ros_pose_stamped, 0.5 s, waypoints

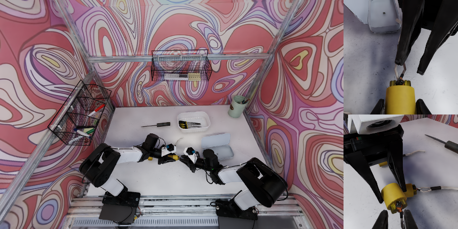R 221 -18 94, 33 89 -33, 93 -36 -5, 17. L 230 36 78, 7 -86 -50, -100 -9 1, 31. Camera -134 -10 897, 65 8 -75, 9 -100 -3
right_pose: {position: {x: 0.2212, y: -0.0185, z: 0.0944}, orientation: {x: -0.680, y: -0.448, z: -0.468, w: 0.344}}
right_gripper: {position: 0.0169}
left_pose: {position: {x: 0.2304, y: 0.0357, z: 0.0775}, orientation: {x: 0.642, y: -0.583, z: 0.365, w: 0.339}}
left_gripper: {position: 0.0307}

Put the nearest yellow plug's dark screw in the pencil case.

right_pose: {position: {x: 0.2295, y: -0.0101, z: 0.1028}, orientation: {x: -0.657, y: -0.457, z: -0.493, w: 0.341}}
right_gripper: {position: 0.0174}
left_pose: {position: {x: 0.2307, y: 0.0353, z: 0.0772}, orientation: {x: 0.628, y: -0.586, z: 0.382, w: 0.341}}
left_gripper: {position: 0.0000}
